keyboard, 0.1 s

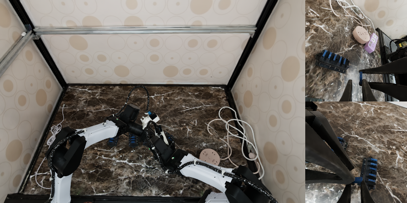R 38 813 380, -7 68 73, 97 -14 22, 16. L 14 806 403, 87 46 -18, 13 -57 -81, 15. Camera 929, -1 79 62, 100 1 0

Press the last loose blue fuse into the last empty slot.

R> x7 L> d1 f1 s1
